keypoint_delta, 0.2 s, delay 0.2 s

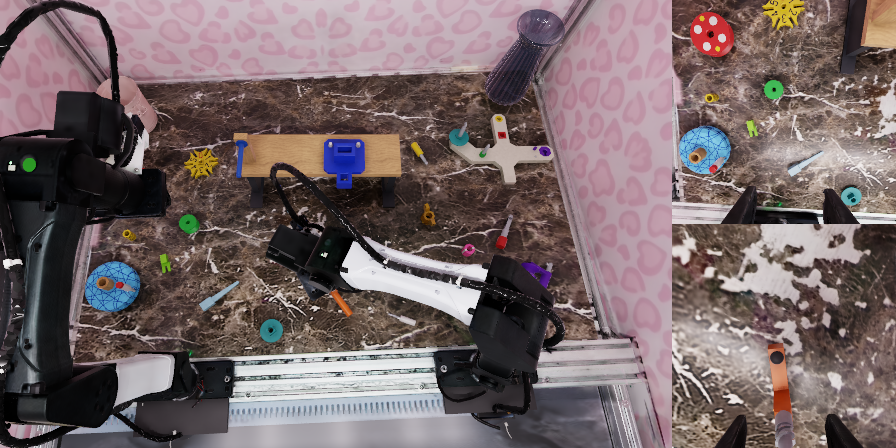R -18 798 184, -4 99 15, 86 -5 51, 50. L -300 601 261, -2 96 28, 100 1 5, 41. Camera 879, 0 94 34, 100 0 0

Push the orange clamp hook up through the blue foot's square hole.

R505505499517501469504505473 L500500500495499500504500500
